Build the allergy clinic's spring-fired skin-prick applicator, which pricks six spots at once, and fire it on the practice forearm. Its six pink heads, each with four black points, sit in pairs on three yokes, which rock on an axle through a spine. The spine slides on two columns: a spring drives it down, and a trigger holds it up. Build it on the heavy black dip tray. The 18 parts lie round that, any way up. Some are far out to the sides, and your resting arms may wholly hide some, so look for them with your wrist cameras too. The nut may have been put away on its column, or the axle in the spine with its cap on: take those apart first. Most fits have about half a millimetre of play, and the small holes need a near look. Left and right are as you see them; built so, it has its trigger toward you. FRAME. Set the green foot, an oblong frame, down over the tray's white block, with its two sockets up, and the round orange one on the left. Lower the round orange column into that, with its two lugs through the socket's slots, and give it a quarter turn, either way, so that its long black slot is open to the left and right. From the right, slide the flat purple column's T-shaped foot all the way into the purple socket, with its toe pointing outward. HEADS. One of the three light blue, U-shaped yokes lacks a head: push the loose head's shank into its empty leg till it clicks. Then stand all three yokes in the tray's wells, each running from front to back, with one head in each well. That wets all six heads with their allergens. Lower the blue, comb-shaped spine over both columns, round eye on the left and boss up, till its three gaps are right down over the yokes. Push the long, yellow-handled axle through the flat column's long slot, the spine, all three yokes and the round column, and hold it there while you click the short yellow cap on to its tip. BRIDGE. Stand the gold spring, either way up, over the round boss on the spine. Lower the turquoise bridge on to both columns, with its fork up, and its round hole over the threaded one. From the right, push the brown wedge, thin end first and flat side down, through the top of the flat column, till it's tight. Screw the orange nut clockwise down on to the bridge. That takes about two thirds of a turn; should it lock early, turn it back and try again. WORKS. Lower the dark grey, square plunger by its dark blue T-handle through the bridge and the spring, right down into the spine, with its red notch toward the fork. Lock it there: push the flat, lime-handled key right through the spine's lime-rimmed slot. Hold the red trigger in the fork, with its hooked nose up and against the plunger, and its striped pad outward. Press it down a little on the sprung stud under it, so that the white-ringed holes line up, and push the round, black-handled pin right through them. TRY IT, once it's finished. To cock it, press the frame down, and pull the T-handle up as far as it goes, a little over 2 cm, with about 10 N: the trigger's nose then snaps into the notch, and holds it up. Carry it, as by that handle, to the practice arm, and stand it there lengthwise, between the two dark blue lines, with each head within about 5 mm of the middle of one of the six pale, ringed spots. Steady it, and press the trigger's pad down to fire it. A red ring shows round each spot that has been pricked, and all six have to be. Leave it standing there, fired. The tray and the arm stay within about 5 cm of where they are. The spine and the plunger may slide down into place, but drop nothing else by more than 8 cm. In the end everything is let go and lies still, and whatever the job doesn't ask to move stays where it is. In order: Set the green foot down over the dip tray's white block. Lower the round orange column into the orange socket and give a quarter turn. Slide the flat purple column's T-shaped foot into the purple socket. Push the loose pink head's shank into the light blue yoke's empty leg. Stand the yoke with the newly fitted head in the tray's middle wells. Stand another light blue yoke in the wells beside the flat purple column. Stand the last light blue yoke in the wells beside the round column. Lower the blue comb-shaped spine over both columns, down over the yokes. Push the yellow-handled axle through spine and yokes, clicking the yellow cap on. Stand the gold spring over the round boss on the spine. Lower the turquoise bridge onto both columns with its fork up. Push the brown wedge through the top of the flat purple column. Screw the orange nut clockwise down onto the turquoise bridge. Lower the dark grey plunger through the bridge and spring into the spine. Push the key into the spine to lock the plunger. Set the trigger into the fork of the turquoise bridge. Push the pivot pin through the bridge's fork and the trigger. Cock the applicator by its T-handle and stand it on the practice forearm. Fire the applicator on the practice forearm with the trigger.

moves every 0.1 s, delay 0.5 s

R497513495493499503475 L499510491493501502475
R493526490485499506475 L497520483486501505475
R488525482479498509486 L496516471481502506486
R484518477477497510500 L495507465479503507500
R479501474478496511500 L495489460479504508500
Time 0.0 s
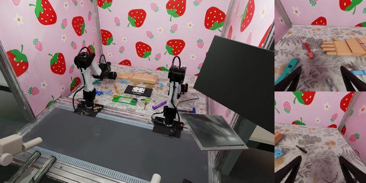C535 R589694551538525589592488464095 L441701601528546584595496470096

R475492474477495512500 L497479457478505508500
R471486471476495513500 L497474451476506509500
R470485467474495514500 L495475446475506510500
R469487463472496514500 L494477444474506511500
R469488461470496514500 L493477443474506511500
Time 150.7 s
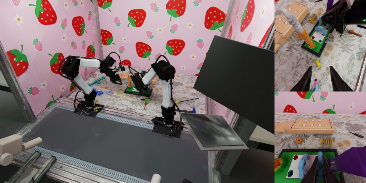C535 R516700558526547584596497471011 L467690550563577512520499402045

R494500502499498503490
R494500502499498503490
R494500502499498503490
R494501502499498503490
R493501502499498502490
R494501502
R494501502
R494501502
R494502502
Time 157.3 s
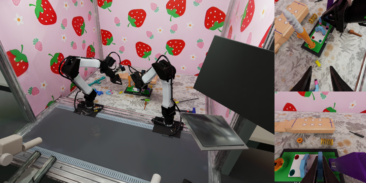C535 R514698558525550583596498472011 L467690550563577512520499402045

R498508500
R498508500
R498508500
R498508500
R499507499
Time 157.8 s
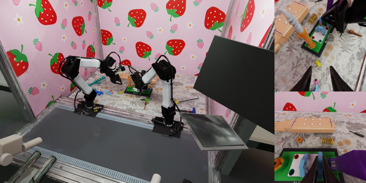C535 R515699558525549583596499472011 L467690550563577512520499402045

R499504500
hold
hold
hold
R500500500
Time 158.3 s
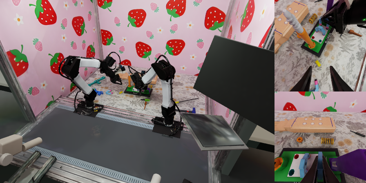C535 R514700558525549583596498472011 L467690550563577512520499402045

hold
R501501500
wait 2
R501502500
R501502500
R501503500
R501502500
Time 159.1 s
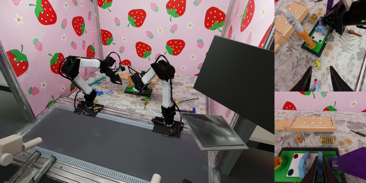C535 R514701558525550583596498472011 L467690550563577512520499402045

R500502500
R501503500
R501505501
R501504501
R501503501
R500502500
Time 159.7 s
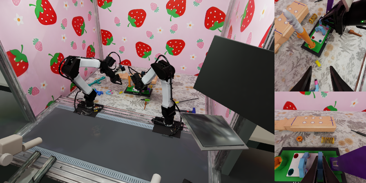C535 R514701558524550583596499473011 L467690550563577512520499402045

R500502500
R499502500
hold
hold
hold
hold
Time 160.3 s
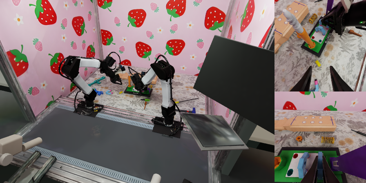C535 R514702558524549583596499473011 L467690550563577512520499402045

hold
R500503500499500500490
R500506500
R500505500499500500514
R500503500499500500512
R501500500500501500510
hold
R502499500
R502499500
R502499501
R502499501
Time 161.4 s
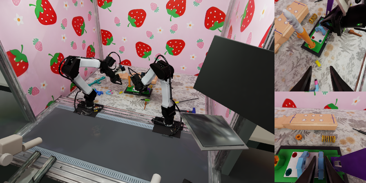C535 R514704558523551583596498474022 L467690550563577512520499402045

R502498501
R502498500
R501497501
R501498501
R501498501
R500498501
R499498501
R499498501
hold
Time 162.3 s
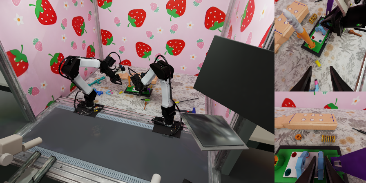C535 R514704558524551583596498473022 L467690550563577512520499402045

hold
hold
hold
R501500496499500500500 L495504500499499503500
R501500491498501499500 L491507500498498506500
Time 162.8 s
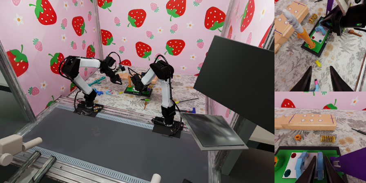C535 R514704558525550583596498472022 L467690550563577512520499402045

R500496483 L483512502496495511500
R499490478499502499500 L477516505495493516500
R500483471 L473517509495492519500
R505479467500501500500 L470517511495492521500
R515480461499502499500 L468517511495492521500
R523484457497502497500 L467517510495492522500
R522492464497502496500 L473513506496495517500
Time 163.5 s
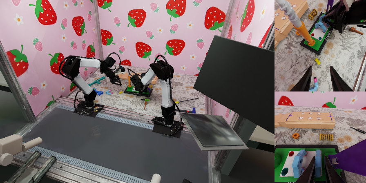C535 R514704555527552581596495471022 L464693550556582511523497403045

R524492464497502496500 L474512506496495517500
R524492463498502496500 L474512506495496517500
R522492466498502497500 L477511506495496515500
R520491469499502498500 L477510505495497515500
R518494473499501497500 L479509503496497514500
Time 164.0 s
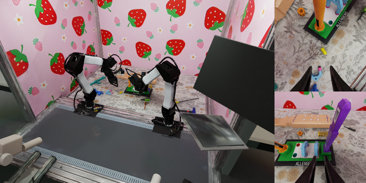C535 R515695544526552582596498471022 L456699554537592510532497405045

R518495474499500497500 L480508504496498513500
R516496478499501497500 L482506502497498511500
R513496482500500498500 L483506503496498510500
R510498484 L484505502496498510500
R508497486501499499500 L485506502496499510500
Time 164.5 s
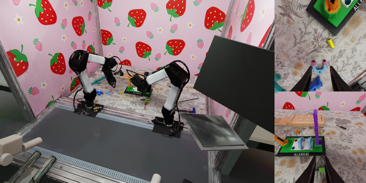C535 R520690533526552581596497470022 L449703557519598506537498407045

R507497488 L485506501496499509500
R507499490501499499500 L487504500497499507500
R507501492 L488504501496499507500
R507502494 L489504501496499507500
R507503495 L490504501496499507500
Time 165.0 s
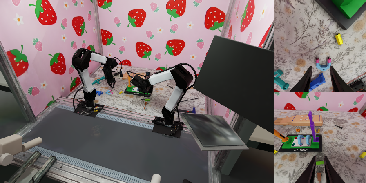C535 R522687528525552582596498471022 L446706559510599504539499408045

R507504495 L490503499497499506500
R507504495 L491501497497499504500
R505502496 L492500497498499503500
R503500498 L493500497498500503500
L494500497498500503500
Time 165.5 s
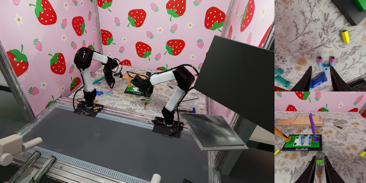C535 R522685526524551583596500472022 L443708560503600501541499409045

L494500497498500503500
L496500498
L498500499
hold
hold
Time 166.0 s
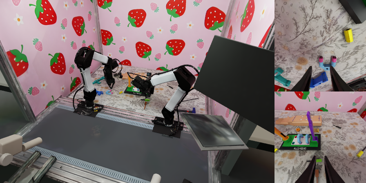C535 R523686525525551583596498472022 L442708560502600500541499409045

hold
L503502503501500499500
L505503507503500498500
L505510507503500498500
L505514508504500497500
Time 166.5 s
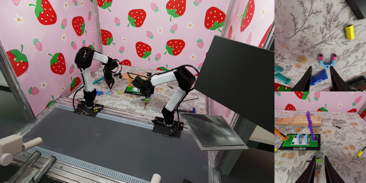C535 R524686525525550583596498472022 L441708560499600499541499409045

L503514505503500498500
L501515501
L500514500501500499500
L499515499
L499514499500500500500
L499513498499500500500
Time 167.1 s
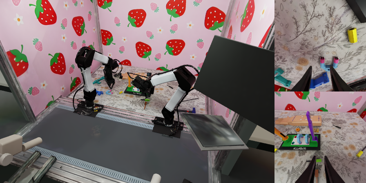C535 R524686525525550583596498472022 L442710561500600500541500409045

L499512497
L498512495498500500500
L498510495
L499508497
L500506497
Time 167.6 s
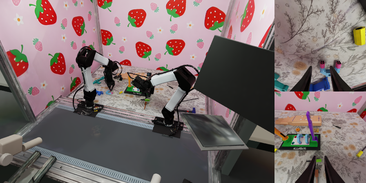C535 R524686525525550583596498472022 L442714561500600500541500409045

L500505498
L500505497
L500505497
L500504498
L501502499
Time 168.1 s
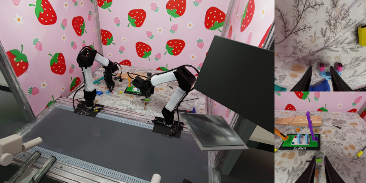C535 R524686525525550583596498472022 L441716560499600499541499409045

hold
hold
L501500499500500500460
L501500499500500500460
L500500499500500500477
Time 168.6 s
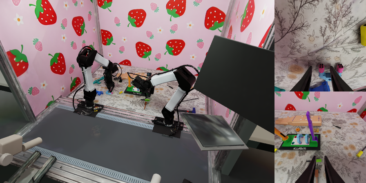C535 R524686525525550583596498472022 L441717560499600499541499409045

L500500499500500500489
L500500499500500500489
L500500500500500500489
hold
hold
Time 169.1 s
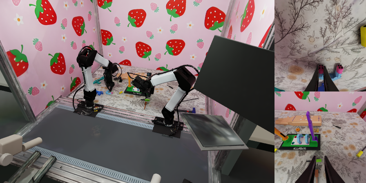C535 R524686525525550583596498472022 L441717560500600499541499409012

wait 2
L498496496498500501490
L496493493496500502490
L496483492496499502490
L497473492496498501490
L505462497498493498490
L511455498499489495490
L515453497499484493490
L517452495498481492490
L513464494497485494490
L515464494496483493490
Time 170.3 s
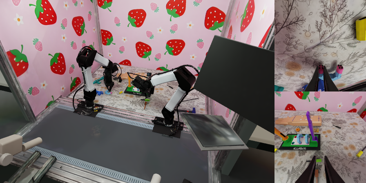C535 R524686525525550583596498472022 L440713558499600495542496409012

L517462494496481492490
L516466496497484493490
L519462497497482491490
L520460497496480490490
L517466497497484492490
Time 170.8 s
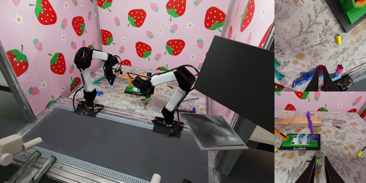C535 R524686525525550583596498472022 L446699559508600495557491418012

L520463498496482490490
L522461496494480489490
L518467497495484491490
L520467498494483490490
L522467497492481490490
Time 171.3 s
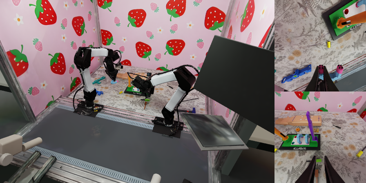C535 R524686525525550583596498472022 L453689559518598494570483431012

L527463498490479488490
L531463499489478487490
L531467499486478487490
L531469499485478488490
L531471499484478487490
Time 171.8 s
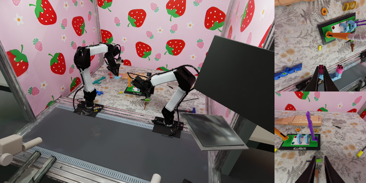C535 R524686525525550583596498472022 L460677559531595494581470449012

L531472499484479487490
R497494504503500502515 L532474499483479487490
R494489509507500505515 L534475502483480487490
R489479515512501508508 L536477503482481486490
R485470520517502511500 L536478504482482486490
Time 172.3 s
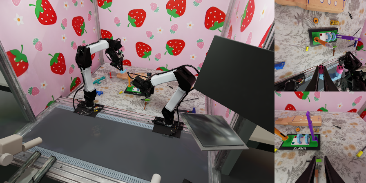C535 R524686525525550583596498472022 L471666560546589492585454473012

R483462524520503513500 L536480504482483486490
R482456526523505515500 L536481504482484487490
R481453528524506516500 L536484505482486487490
R481452528524507517500 L535486505482487488490
R480452529523509517500 L534489505482489488490
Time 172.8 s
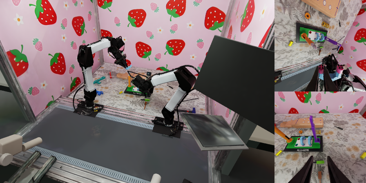C535 R521683526522547586596504473037 L481660559558580486581442505012

R480450528523509517500 L532491504482490489490
R485459521518507514500 L523493503488493492490
R488463518516507513500 L520497502489494493490
R490466517514507512500 L519499501490495494490
R489470517512506511500 L517500501491496495490
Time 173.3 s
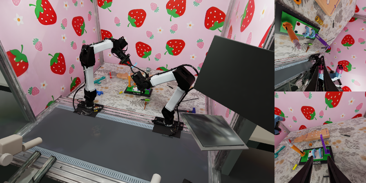C535 R515672534520528594593526472037 L492658559570569480571438534012

R490473515511505510500 L515501502493498496490
R491477513509505508500 L511501502495499496490
R491479513508504507500 L509502501496499497490
R492481512507504506500 L508502500496500498490
R494484510505503505500 L508500500497500498490
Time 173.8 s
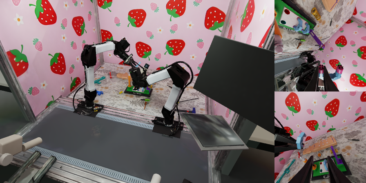C535 R510661541525513596585544472037 L499659559576561476563441550012

R493487509504502505500 L507499500
R492489509504502504500 L506497501
R491490510504502504500 L505496501500500497490
R491492510503501503500 L504496501
R493492508502500502500 L504496500
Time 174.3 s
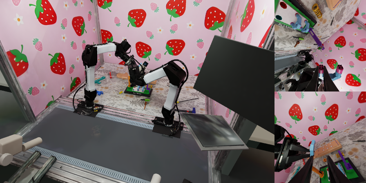C535 R508655545530506595580553472037 L501661559576559474562445556012

R495492506 L504496500
R496494505 L503497500
R496495505 L501498500
R496495505
R496495505
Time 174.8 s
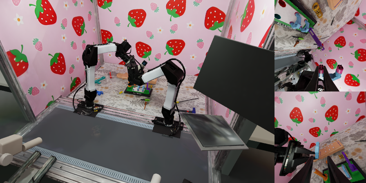C535 R506653546531504595578556472037 L502661560577558473561445557012

R496496505
R496498503
R497499502
R498500501
hold
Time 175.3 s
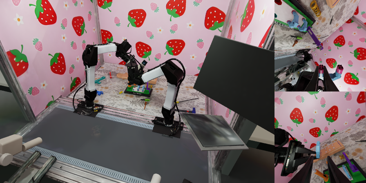C535 R506652547532504595578556472037 L503661560578557473560444557012

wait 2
R498500504500498501500
R497499508500496501500
R500499512500497501500
R501499513
R502499512
R501500510
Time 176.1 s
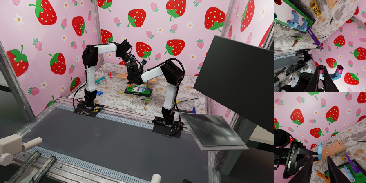C535 R506651548531504595577557472037 L503661560578557473560444557012

R500499506
R501499505501500500500
R502499506
R503500507
R503499506500501500500
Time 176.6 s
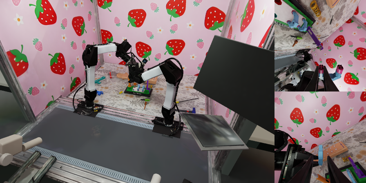C535 R507651553530504595577557473037 L503661560578557473560444557012

R501498504
R500498501
hold
hold
hold
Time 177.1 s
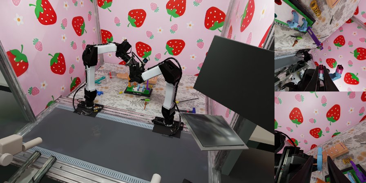C535 R508652555531504595577557473037 L503661560578557473560444557012

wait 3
R500501500500500500463
R500501500500500500463
R500501500500500500485
R500501500500500500489
R499501500500500500489
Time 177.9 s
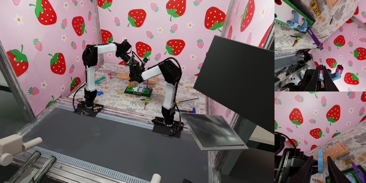C535 R508651556531504595577557473037 L503661560578557473560444557012

R499501500500500500489
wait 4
L500500500500500500524
L500500500500500500524
L500500500500500500519
R501498499
R501497499
R501497499
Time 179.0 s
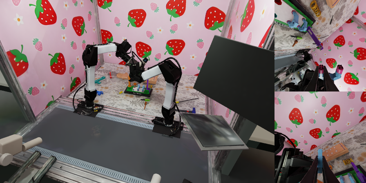C535 R508651556531504595577557472011 L503661560578557473560444557014

R501497499
R501497500
R501497500
R501497499
R501497499
R501497499
R501498499
R501498499
R501498499
R501498500
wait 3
L495499499499501501500
L490498498498502502500
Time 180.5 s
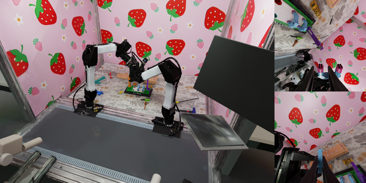C535 R508652556531504595577557472011 L503661560578557473560444557035

L485492501500502500500
L481484506503502498500
L481481510509504495500
L483480509514506493500
L484485503519509491511
L484490499522510491511
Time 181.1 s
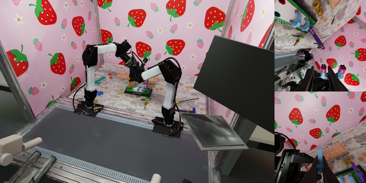C535 R508651556531504595577557472011 L501661559577558472562446557035

L482497496524511491505
L482501498526512491500
L483504500528513491500
L483504502529513491500
R497506498497499498490 L483505501530513492500
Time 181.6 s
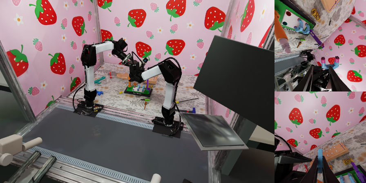C535 R508651556531504595577557472011 L494658562578558475561438548042

R493512497494497496490 L482505502531513492500
R488523495489494492490 L482506502532513493500
R484530495486492489490 L482507502532513493500
R482535495482490487490 L483509503532513494500
R484537498480490486490 L482509503532513495500
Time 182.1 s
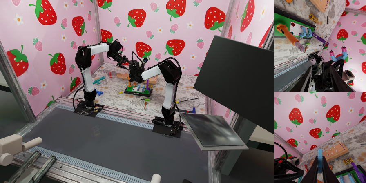C535 R508652556531504595577557472011 L485660558580557480560423519045

R486538500478490486490 L482510503533513495500
R487540502476490486490 L482511503533513496500
R488545503474491486490 L482512503533513497500
R489547503473492486490 L482512504533513497500
R493548503473493487490 L481513504533513498500
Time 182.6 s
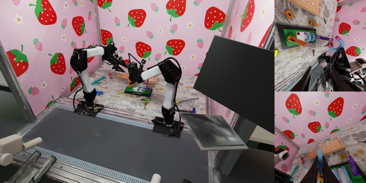C535 R505659555525514596585545472011 L477664556581557486556418489045

R495547503473495487490 L481514503533513498500
R496546503474496488490 L482514502533514499500
R495544504474497489490 L482515502533514499500
R497543503476498490490 L482515502533514500500
R498541503477499491490 L482515502533514500500
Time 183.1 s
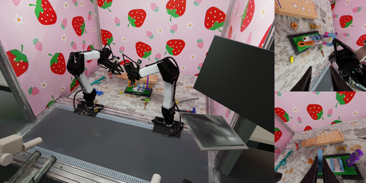C535 R498671557515538591593524474011 L468670554582557494548426453045

R498538504481500493490 L482515501532515500500
R498534506484500494490 L483516501532515501500
R499531506489501496490 L483516500531515501500
R500529505493501497490 L484516498530515501500
R503528501495502496490 L485515499528514501500
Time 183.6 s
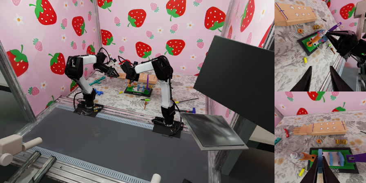C535 R494684560516560578596508474011 L459678552581558502540447425045

R504525499496502496490 L487513499526513501500
R505521499497502497490 L492508500520511500500
R505517499498502497490 L494505501517509499500
R506515499498502497490 L496505501515508499500
R506516498497502497490 L496505500513506499500
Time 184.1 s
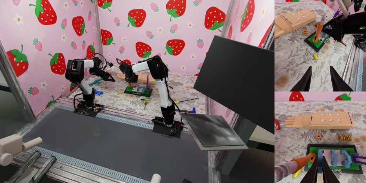C535 R493692563517569571597502475011 L451686551580560509531471409045

R507516498497502496490 L496504500511505499500
R507516498497502496490 L496503501509504498500
R507516498497502496490 L497504502507503498500
R507514498498501497490 L497505500505502498500
R506509498498501497490 L499503500504502498500
